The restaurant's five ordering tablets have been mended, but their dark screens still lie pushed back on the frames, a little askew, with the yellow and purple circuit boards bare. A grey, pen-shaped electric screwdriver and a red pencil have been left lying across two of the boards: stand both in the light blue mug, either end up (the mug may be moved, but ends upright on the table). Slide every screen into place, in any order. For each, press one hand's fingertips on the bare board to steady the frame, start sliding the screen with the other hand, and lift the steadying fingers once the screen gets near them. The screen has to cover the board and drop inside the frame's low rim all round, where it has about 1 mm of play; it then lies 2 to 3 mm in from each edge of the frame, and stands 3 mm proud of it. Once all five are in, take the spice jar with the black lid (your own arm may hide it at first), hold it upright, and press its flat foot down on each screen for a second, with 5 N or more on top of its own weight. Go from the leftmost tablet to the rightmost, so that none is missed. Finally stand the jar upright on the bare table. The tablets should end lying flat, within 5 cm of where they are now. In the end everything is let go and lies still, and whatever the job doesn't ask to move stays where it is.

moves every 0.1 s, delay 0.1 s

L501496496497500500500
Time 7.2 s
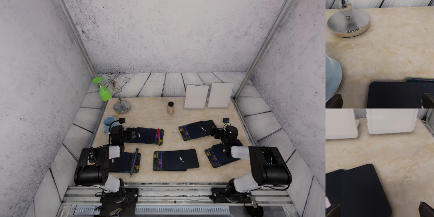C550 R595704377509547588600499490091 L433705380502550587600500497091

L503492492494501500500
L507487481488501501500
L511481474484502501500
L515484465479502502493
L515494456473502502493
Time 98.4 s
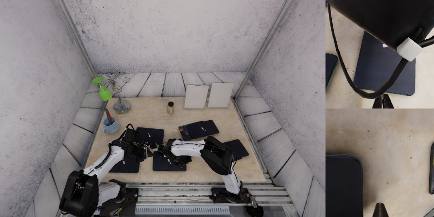C550 R537717329551585515585448505000 L480702332566575508513499401000

R536472522490496507500 L525494526500495500500
R537480522489494507540 L526494530500493500500
R536486522489492507540 L527494531501493500500
R537489524489492509526 L529494533501493499500
R528491519492492508500 L522496526501493499500
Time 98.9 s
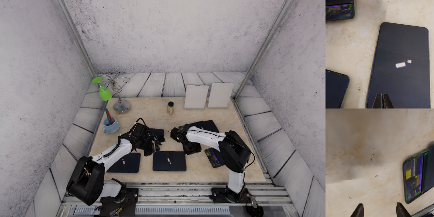C550 R550709339541591503591459509039 L490700341565575509515499401000

R526492521493492509540 L522497527501493499500
R527493523492491510540 L524497527501493499500
R530494527491492512529 L529496532501494499500
R525493525494494510508 L523497526501494499500
R522495526495492510508 L523497526501494499500
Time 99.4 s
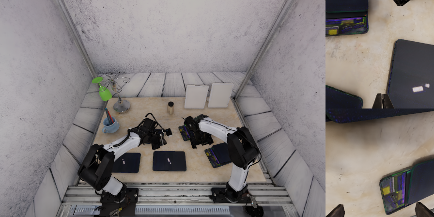C550 R561709346532595493594470515082 L500699349565575512519499402000

R523500525493491510500 L524499526501494500500
R528504528491492511500 L529499531501494500500
R526503522492494509500 L523500525501495500500
R524505519492493509500 L523502526501494499500
R523506518491492509500 L526503528501494499500
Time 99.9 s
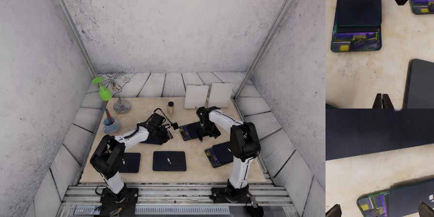C550 R573709359518597486597484517089 L511699359564575515524499403000

R525508521490492510500 L531504532501494499500
R524511517491494509500 L533507533501494499500
R520512509492494508500 L532509533501493499500
R512511502493494507500 L531511532501493500500
R505506500495494505500 L521509523500495500500
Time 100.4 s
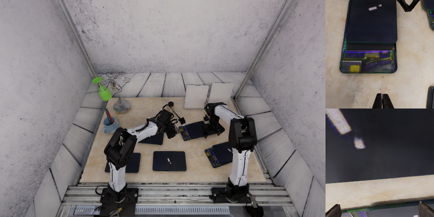C550 R582714367509597478598495521089 L522702369564575518528500404000

R502501499497496504500 L516512518500495500500
R502498498498497502500 L513514515500495499500
R503497498 L514516516501495499500
R503497498 L514516515501496499500
R504498497 L512512513501496499500
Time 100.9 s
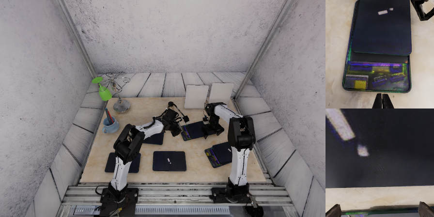C550 R582716367507597475597500525089 L529707376562576520532499405000

R503498498 L510508511502497499500
R503499498 L507508509502497499500
R501499499 L506509507502497499500
L505511506501497499500
L505512505
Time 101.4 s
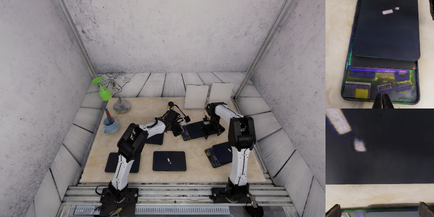C550 R583716367506596474596501527089 L531711378562575521534499406000

L504512505
L503510504
L502507503
L502505503
L502504502
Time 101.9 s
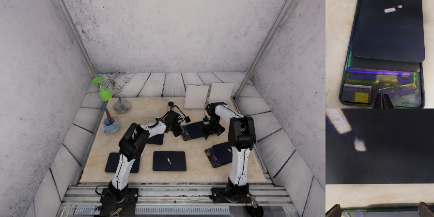C550 R583716367506596474596501527089 L532713379562575522534499406000

L501505502
L501505502
L501505501
L500505500
L500504499
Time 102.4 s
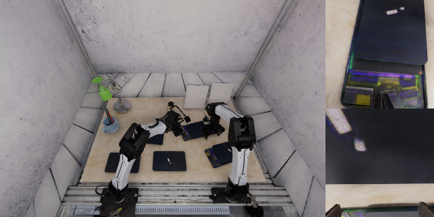C550 R583716367506596474596501527089 L533713380562574523535500406000

L499503499
L499503499
L498503498
L499503498
L499502498
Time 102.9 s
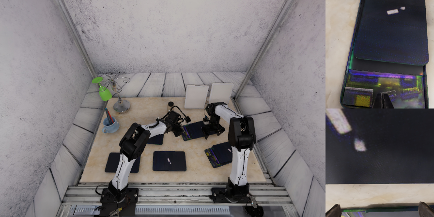C550 R583716367506596474596501527089 L533714380562575524536500407000

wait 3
R500503501 L500505499
R500507501 L500510499
R501511501 L500514499
R501514501 L500516500
R501517501 L500514500500500501500
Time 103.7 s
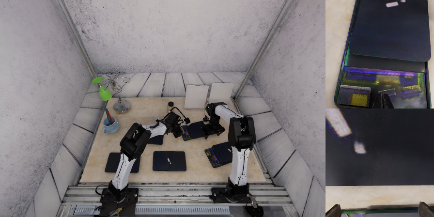C550 R582716367506597475596501527089 L532717379562575523536499407000

R501518501 L499511499
R501516500 L498509499499499501500
R501514499 L496511497498499503500
R501512499 L496511496497499503500
R501511498 L496511496497499503500
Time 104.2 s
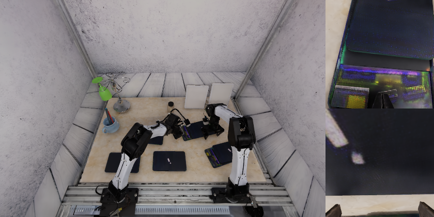C550 R582718368506597476596500527089 L532720379562575523536499407000

R501511498 L496511496498499503500
R501511498 L496511496498500503500
R501509498 L495511496497500503500
R501506498 L495511496497500503500
L495511496497500503500
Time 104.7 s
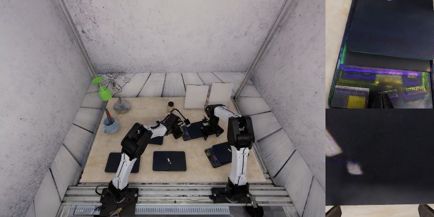C550 R582721367506597475596501527089 L532720379562575523536500407000

L496511496497500503500
R500499503 L496510496497500503500
R499498506 L496510496497500503500
R498498509 L496510496497500503500
R497497511 L496509497498500502500
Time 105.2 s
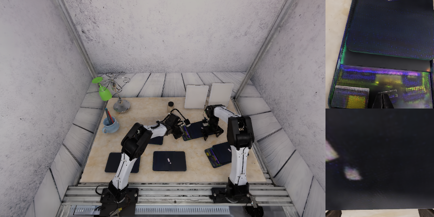C550 R582722367506596474596501527089 L532720379562575523536500407000

R497496512 L496509497498500502500
R497496510 L497509496498500502500
R496496509 L497509496498500502500
R496496509 L496509497498500502500
R496496509 L496509497498500502500
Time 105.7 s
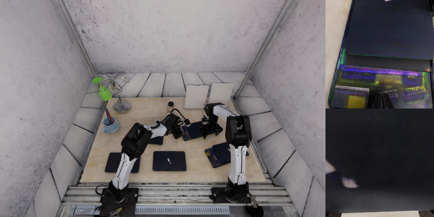C550 R582722371506596473596501526089 L532720379562575523536500407000

R496496509 L497509496498500502500
R497497507 L497509496498500502500
R497497505 L497509496498500502500
R497497505 L497509496498500502500
R497497505 L497509496498500502500
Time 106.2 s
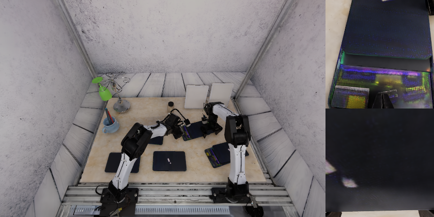C550 R582721372506596473596501526089 L532720379562575523536500407000

R498497505 L497509496498500502500
R498497505 L497509496498500502500
R498498505 L497509496498500502500
R498499504 L497509496498500502500
R498500503 L497509496498500502500
R498500503 L497509496498500502500
R499500503 L497509496498500502500
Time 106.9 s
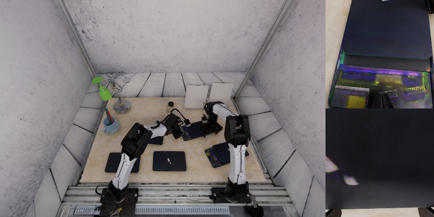C550 R582721372506596473597501526089 L532720379562575523536500407000

R499500503 L497509496498500502500
R498500503 L497509496498500502500
R499501503 L497509496498500502500
R499501503 L497509496498500502500
R499501502 L497509496498500502500
R499501502 L497509496498500502500
L497509496498500502500
L497509496498500502500
L497509496498500502500
L497509496498500502500
L497509496498500502500
L497509496497500502500
R501498497 L497509496498500502500
R502497492 L497509496498500502500
R510490491500500500468 L497509496498500502500
R517482492500500500468 L497509496498500502500
R530471497505499499460 L497509496498500502500
R541465500510497498460 L497509496497500502500
R547461500512497497460 L497509496497500502500
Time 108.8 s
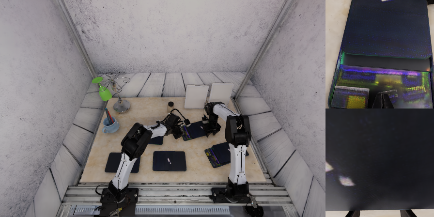C550 R584720373505597476597501525038 L532720379562575524536500407000

R549468503513495495472 L497509496497500502500
R547478509513493494487 L497509496498500502500
R546487513512492494500 L497509496498500502500
R536491507508493494500 L496509496498500502500
R528494514509494494500 L497509496497500502500
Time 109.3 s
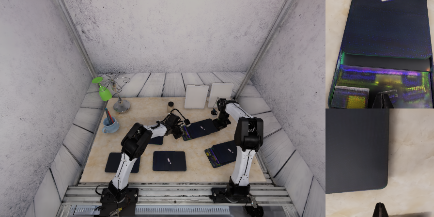C550 R599713380508600496596493526000 L532720379562575524536500407000

R520497521511494494500 L497509496497500502500
R518500530513494494500 L497509496498500502500
R516501521509495495500 L497509496498500502500
R508506522509495494500 L497509496497500502500
R501511525509495494500 L497509496497500502500
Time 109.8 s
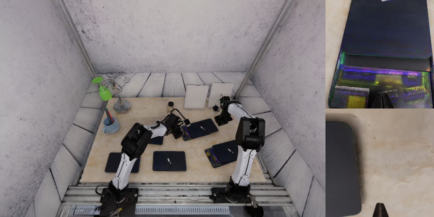C550 R604713391512598513595485529000 L532720379562575524536500407000

R501510519507496494500 L497509496497500502500
R500513510504497495500 L496509496498500502500
R500514502501498496500 L496509496498500502500
R502517495499499496500 L496509496498500502500
R502520491497499496500 L497509496497500502500
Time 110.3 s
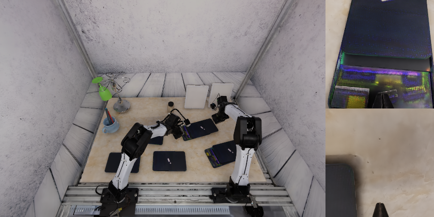C550 R601716400514596526593479529000 L532720379562575524536500407000

R503517488496500497500 L497509496497500502500
R505511488496500497500 L497509496498500502500
R508506489496501497500 L496509496498500502500
R508505488496501497500 L496509496498500502500
R508505488495501497500 L497509496497500502500
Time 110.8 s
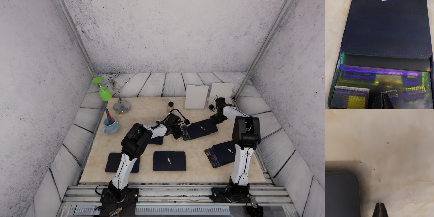C550 R600720400514595526593478530000 L532720379562575524536500407000

R508505487495501497500 L497509496497500502500
R507505488496500497500 L497509496498500502500
R506504489496500498500 L497509496498500502500
R504501493497500499500 L496509496498500502500
R502497497 L497509496497500502500
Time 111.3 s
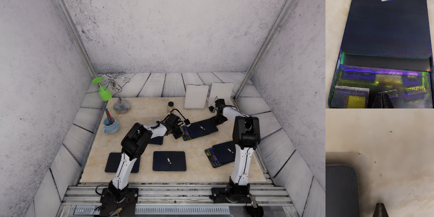C550 R601722398516596524593477530000 L532720379562575524536500407000

R497498496 L497509496497500502500
R492498495 L497509496497500502500
R488498493 L497509496498500502500
R485499492499500498500 L496509496498500502500
R480499491501500497500 L496509496498500502500
R476498491502500496500 L497509496497500502500
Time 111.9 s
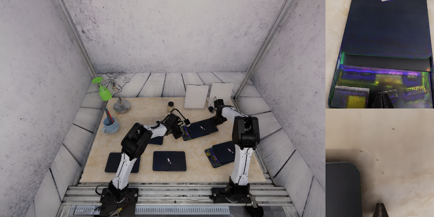C550 R600722397520595523592474530000 L532720379562575524536500407000

R475498491502500496500 L497509496497500502500
R476498494503500496500 L497509496498500502500
R480498496504501497500 L501495502501500499500
R482498497504501497500 L505482507505500496500
R484498498504501497500 L509468513508500493500
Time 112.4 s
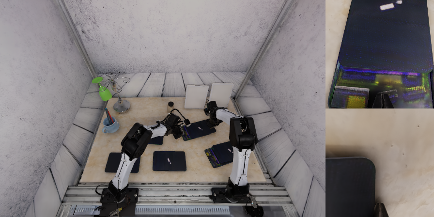C550 R594722394529593524588464531000 L532720379562575524536500407000

R486498499504501499500 L509468513508500494500
R485498498504500499500 L506453513509500493500
R484498498504500498500 L502439513511500492500
R482497498504500498500 L501430513512500491500
R479497497505499496500 L497425508511501492500
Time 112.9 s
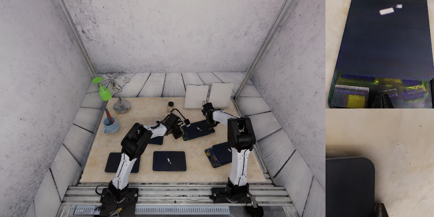C550 R591722393537589526585456530000 L532720378561576523536499407000

R483497498504500498500 L499427511512501491500
R483497498505500497500 L495430509510501492500
R485497499504500499500 L497439509509501492500
R486497499504500498500 L496446505507501494500
R485496499504500499500 L497448503506501494500
